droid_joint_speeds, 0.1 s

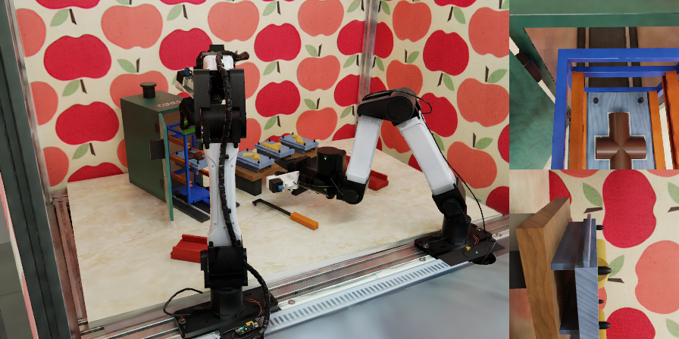R joints 42 123 40 82 22 -90, 401 -26 98, 94 35 -1, 1 1 100, 34. L joints -21 101 100 -52 -27 -31, 450 215 249, 66 23 -71, 33 -94 0, 46. Camera -699 577 632, 83 -40 -40, -43 -90 0

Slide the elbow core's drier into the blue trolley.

[-0.06, 0.10, 0.20, -0.09, -0.02, 0.01, 0.63, 0.00, 0.00, 0.00, 0.00, 0.00, 0.00, 0.68]
